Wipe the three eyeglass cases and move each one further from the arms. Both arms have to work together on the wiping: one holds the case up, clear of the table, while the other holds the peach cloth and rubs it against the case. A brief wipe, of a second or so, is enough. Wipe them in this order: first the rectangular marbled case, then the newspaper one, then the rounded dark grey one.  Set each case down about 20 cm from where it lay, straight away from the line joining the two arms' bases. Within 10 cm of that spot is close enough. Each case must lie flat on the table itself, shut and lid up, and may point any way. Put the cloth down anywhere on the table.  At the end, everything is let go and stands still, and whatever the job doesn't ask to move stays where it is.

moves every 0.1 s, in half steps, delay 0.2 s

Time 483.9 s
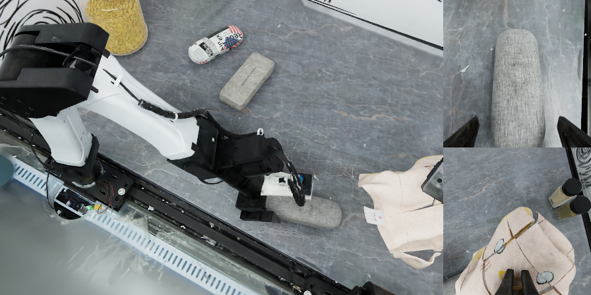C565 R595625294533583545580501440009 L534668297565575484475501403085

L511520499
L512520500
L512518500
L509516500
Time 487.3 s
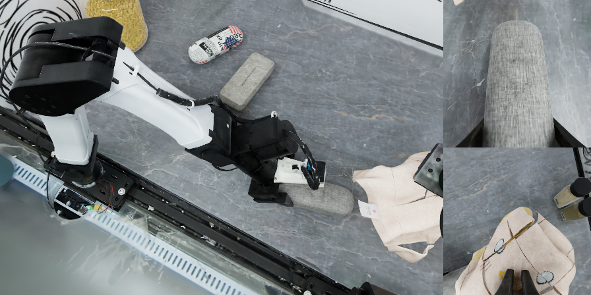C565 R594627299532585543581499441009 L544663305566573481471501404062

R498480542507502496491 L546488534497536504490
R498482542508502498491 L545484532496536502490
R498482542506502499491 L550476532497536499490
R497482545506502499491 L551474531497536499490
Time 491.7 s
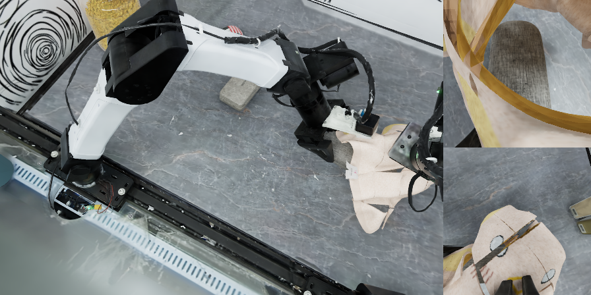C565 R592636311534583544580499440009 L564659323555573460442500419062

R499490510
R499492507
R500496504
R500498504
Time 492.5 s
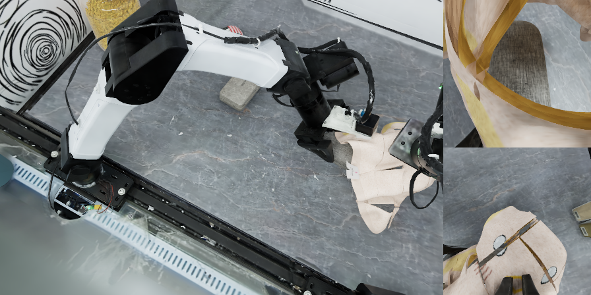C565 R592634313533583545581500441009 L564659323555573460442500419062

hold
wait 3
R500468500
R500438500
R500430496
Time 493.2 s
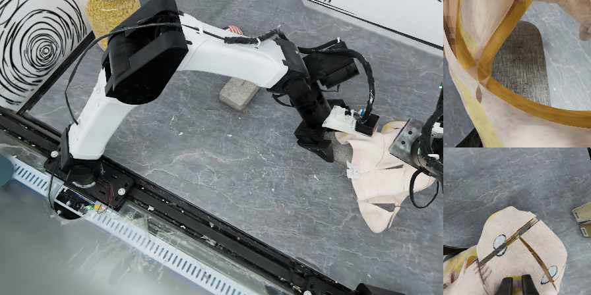C565 R592633313533583546581500441009 L564659323555573460442500419062

R501480468494500501491 L491508525498498501490
R502540437486500503491 L483514553498494501490
R503578414481500503491 L478524572501492502490
R501582410486498503492 L475528591503488501490
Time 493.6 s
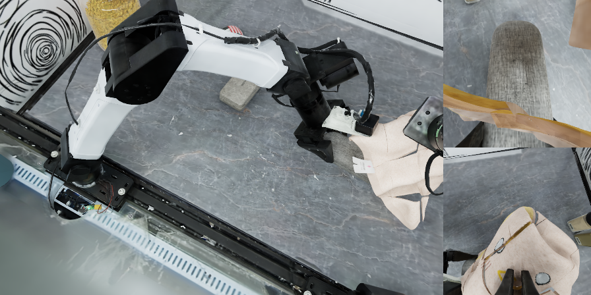C565 R593623315535579550580503440009 L563660323555573459442499419062

R501572422490496503491 L478534589504490498490
R500568434494496501492 L481544577502492499490
R499570441496494502491 L488562552501494497490
R499574444496494502491 L495582532
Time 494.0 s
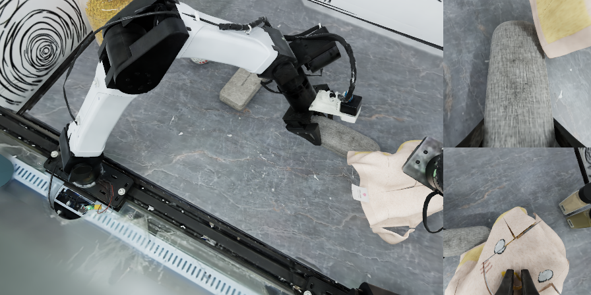C565 R595635301535582545579501438009 L559663339558573464448499414062

R497554461496494502491 L497578515
R494552473496492502491 L500564509
R495552482498492501491 L499546507
R494560476496494502491 L502532508
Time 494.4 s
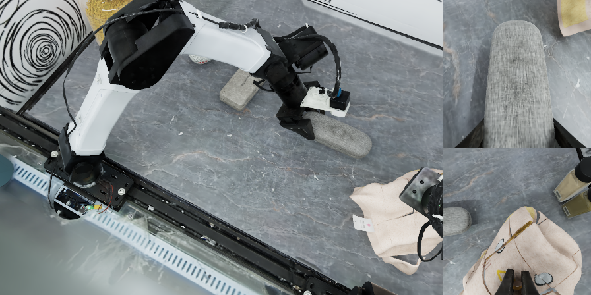C565 R596642295535582545579500438009 L558669341559573465449500414062

R493546479496494502491 L499534507
R493538488 L497536506
R494536494 L497532506498498505490
R492542493 L497522506
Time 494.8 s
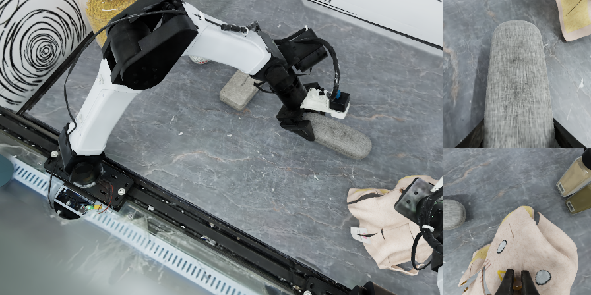C565 R596648293535582546579500439009 L559670341560572465449500414062

R491540491 L498508505
R492538490
R490534490
R491534489495498503491
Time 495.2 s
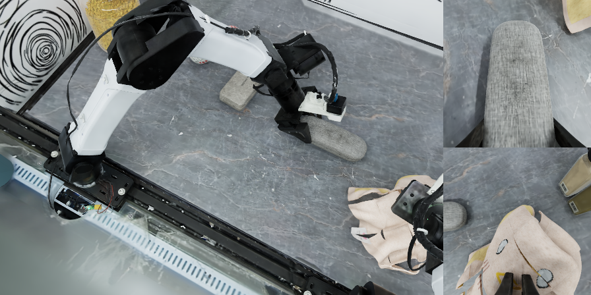C565 R597651293535581546580500440009 L558674341558573464449499414062

R491536489495498503491
R491536487495498503491
R489532488493498504491
R489528488493498504491
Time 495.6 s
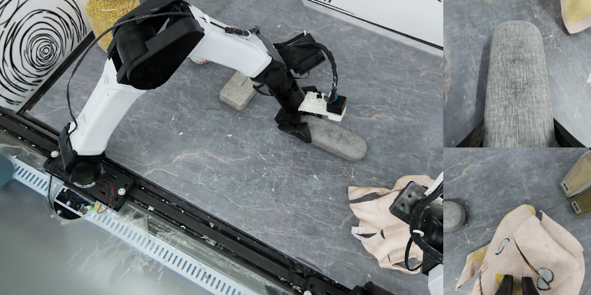C565 R597653293535581547580500440009 L558673342558573464449499414062

R491524487494498506491
R490524485494498506491
R490526485494498506491
R490522485493498504491
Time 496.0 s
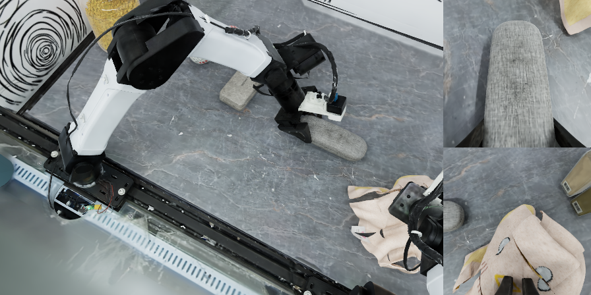C565 R597653294535581547580500440009 L558673342558573464449499414062

R491516489495498503491
R494508494
R494506494
R496506493
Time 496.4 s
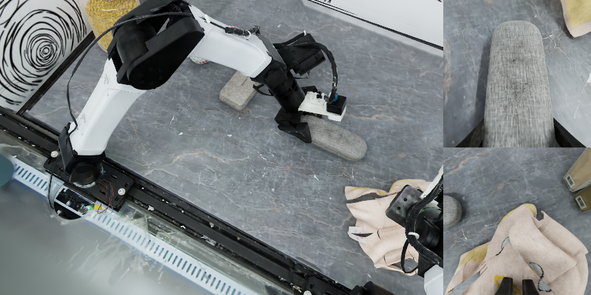C565 R596655293534582546580500440009 L558673342558573464449499414062

R497506495
R497506495
R497504495
R497504495
R498504496
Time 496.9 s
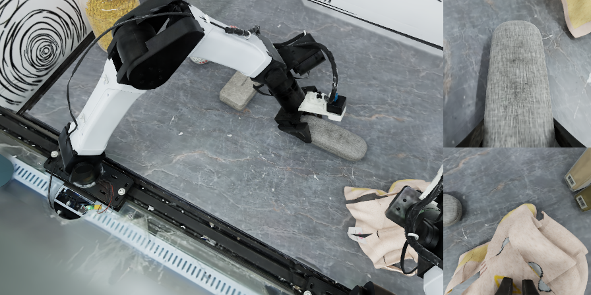C565 R596656292534582546580500440009 L558674342558573464449499414062

hold
R499502498498500501527 L502498499500500500522
R499502498500500500527 L502498499500500500522
R499502498500500500520 L502498499500500500519
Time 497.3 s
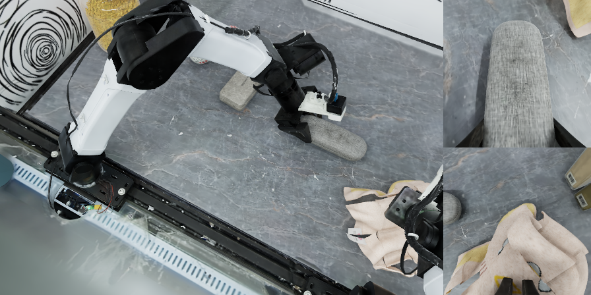C565 R595656292534582546580500440015 L558674342558573465449499414063

hold
hold
hold
R500474500 L500472500
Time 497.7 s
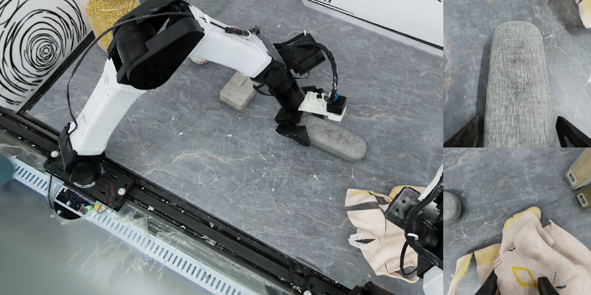C565 R595656292534583545580500441035 L558674342558573465449499414082

R500448500 L500446500
R497424495500500500530 L492424498500500500506
R496406493504500498530 L481408494500500500506
R488410482505500497540 L465408490500500500508
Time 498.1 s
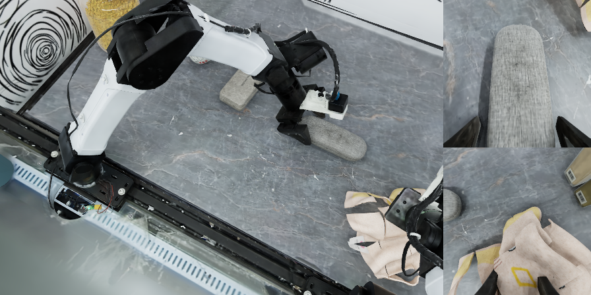C565 R595653291532584543580500441049 L559670342559573465449499414085

R481418469504500498528 L452420488499500503505
R484446475502500499516 L456454490
R492466486 L460490490498500508500
R499480498 L468516492497500511500
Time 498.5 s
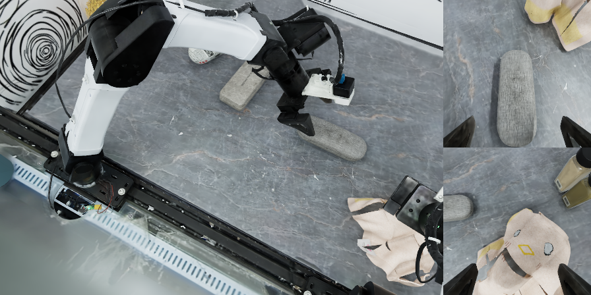C565 R592641286533583545580500440092 L556653341562571466450503414092

R503480505 L473524492495502512500
R507476512507502496500 L478516494498502508500
R508478514507502496500 L482514496498500508500
R506484511507500496500 L485512497
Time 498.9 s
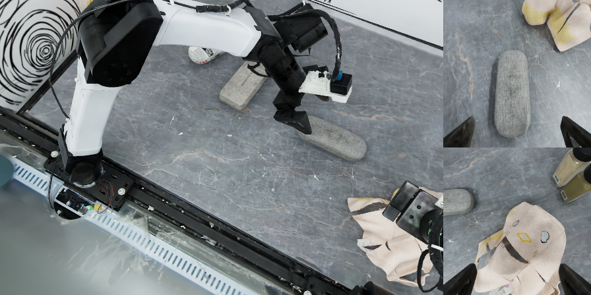C565 R592640285533584544580500440092 L554654341560572466450501414092

R505490509 L487506498
R504492507 L493502499
R504492507
R503494505 L500496500
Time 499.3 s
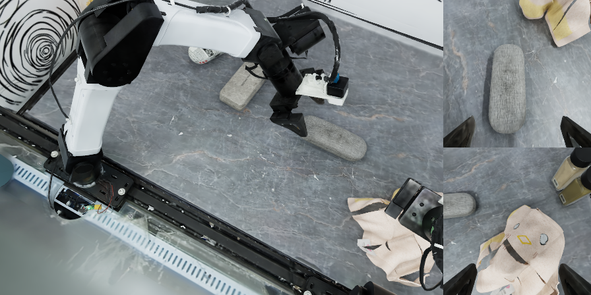C565 R592639286533583545580500440092 L552656340558574465450498414092

R502496504 L503494501
R501496502 L503494501
L503494501
L503494501
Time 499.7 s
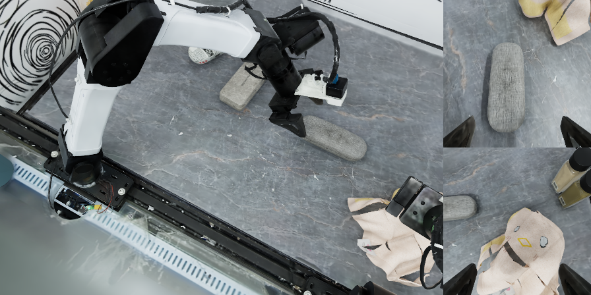C565 R592638287534582546580500440092 L552656340558574465450498414092

L503496501
hold
hold
hold
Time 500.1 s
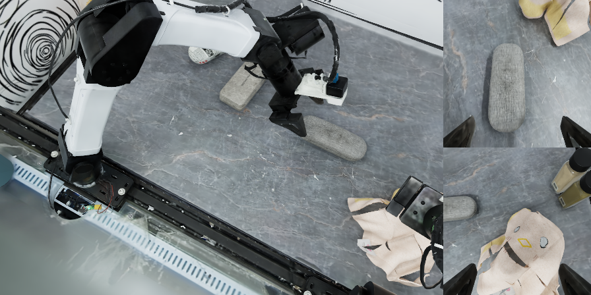C565 R592638287534582546580500440092 L552656340558573465450498414092

hold
hold
hold
hold
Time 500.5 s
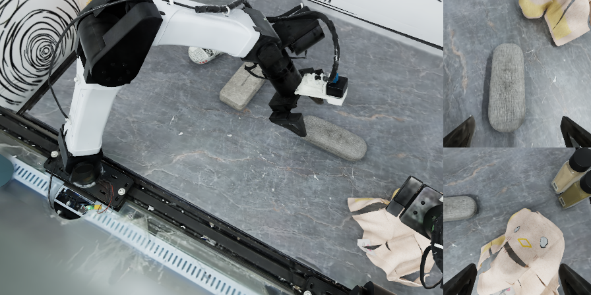C565 R592638287534582546580500440092 L552656340558574465450499414092

hold
hold
hold
hold
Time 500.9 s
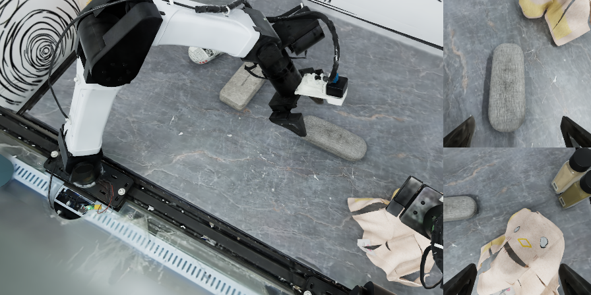C565 R592638287534582546580500440092 L552656340558574465450499414092

hold
hold
hold
hold
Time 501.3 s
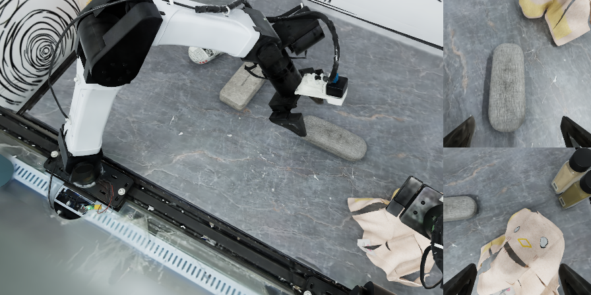C565 R592638287534582546580500440092 L552656340558574465450499414092

done
